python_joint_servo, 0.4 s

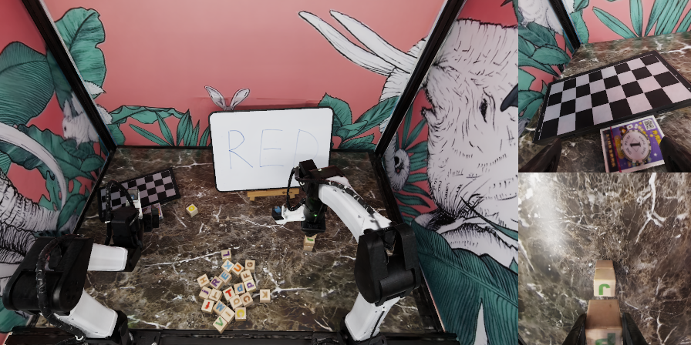R joints 18 99 81 -71 0 -69, 297 -210 123, -1 -2 -100, 100 -7 0, 29. L joints 0 92 22 45 -20 7, 380 351 85, 87 31 -40, 23 -95 -23, 93. Camera -120 -50 893, 64 -1 -77, 1 -100 2
right.servo_j([0.316, 1.734, 1.406, -1.245, 0.006, -1.200])
right.gripper.move(0.029)
left.servo_j([-0.006, 1.600, 0.381, 0.790, -0.342, 0.119])
left.gripper.move(0.093)

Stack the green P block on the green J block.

right.servo_j([0.314, 1.739, 1.388, -1.220, -0.001, -1.202])
right.gripper.move(0.000)
